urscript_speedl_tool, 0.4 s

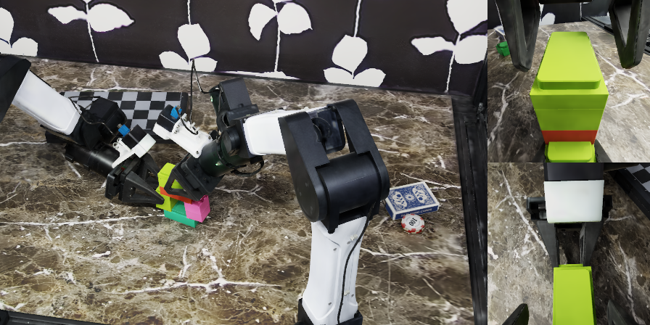R -112 831 882, -66 69 30, 44 4 90, 64. L -150 893 907, 87 25 -42, -44 -1 -90, 31. Camera 937, 0 67 74, 100 0 0

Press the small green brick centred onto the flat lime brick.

speedl(in_tool([-0.040, 0.007, -0.125, -0.23, 0.04, 0.18]), a=5) # right
rq_move(76) # right
speedl(in_tool([0.000, 0.000, 0.000, 0.00, 0.00, 0.00]), a=5) # left
rq_move(255) # left
